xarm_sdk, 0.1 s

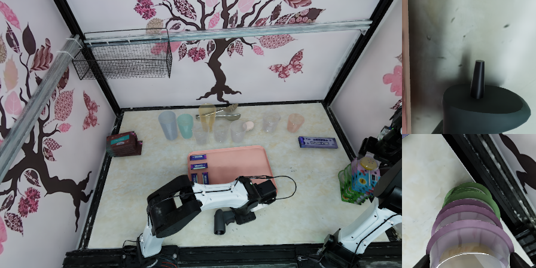R 305 -506 146, 5 -3 -100, -55 -83 0, 68. L 150 -23 26, 8 0 -100, -95 -30 -7, 33. Camera -120 76 886, 60 5 -79, 2 -100 -5
right.set_servo_cartesian([305.3, -506.3, 145.8, -179.8, -3.3, -33.6])
right.set_gripper_position(635)
left.set_servo_cartesian([150.2, -22.8, 25.5, -175.9, -1.5, -72.3])
left.set_gripper_position(309)

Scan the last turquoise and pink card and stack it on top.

right.set_servo_cartesian([305.6, -505.3, 147.8, -179.7, -3.6, -33.8])
right.set_gripper_position(530)
left.set_servo_cartesian([150.1, -22.3, 25.4, -175.9, -1.4, -72.3])
left.set_gripper_position(0)
